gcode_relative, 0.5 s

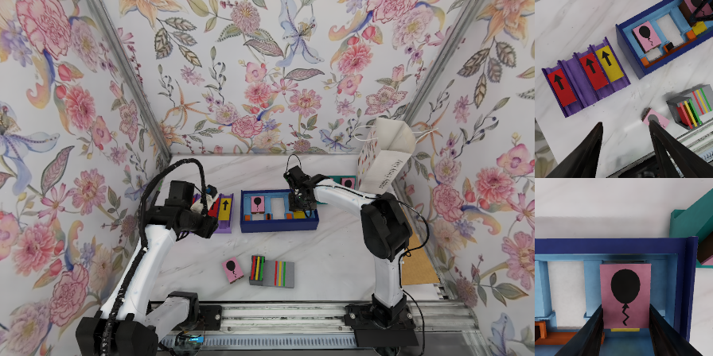R 387 -75 74, 34 2 -94, 5 -100 0, 54. L 249 254 190, 44 -21 -88, -45 -89 -1, 62. Camera -135 57 881, 64 0 -77, -1 -100 0

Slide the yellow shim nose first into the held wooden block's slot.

T1 G91 G1 X0.5 Y0.6 Z1.6 A0.4 B-0.2 C-0.1 S43.5
T2 G91 G1 X0.1 Y2.4 Z0.0 A-0.1 B0.0 C0.7 S62.5
